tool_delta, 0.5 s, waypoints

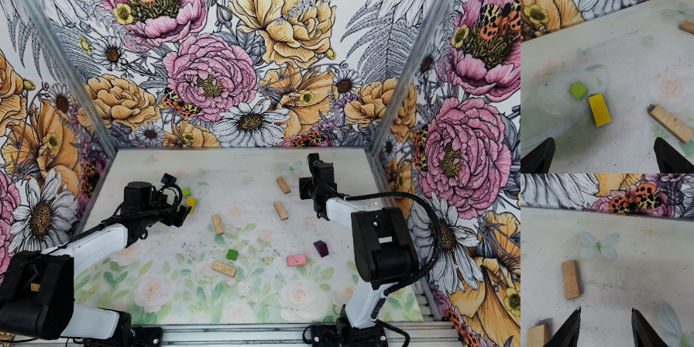R 175 770 613, -9 59 80, 99 -2 12, 48. L -272 762 515, 32 62 72, 90 5 -44, 93. Camera 884, 0 76 65, 100 0 0

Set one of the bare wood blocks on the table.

R508436568521469481499 L490596548452463553500
